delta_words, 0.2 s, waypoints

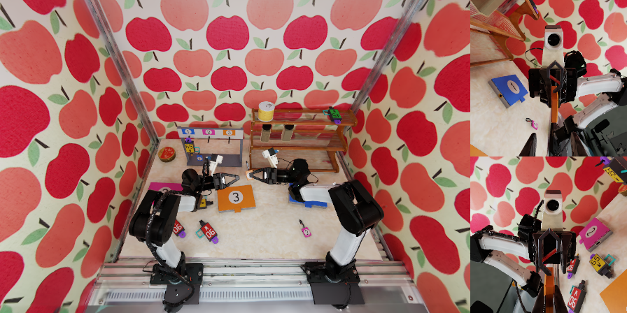R 71 657 450, -100 -7 0, -5 81 59, 7. L 3 667 440, 99 -7 15, 3 -81 -58, 30. Camera 889, 0 77 64, 100 0 0

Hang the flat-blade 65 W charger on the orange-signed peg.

R close 7 L left 4 up 1 near 1 tipaway 1 open 1
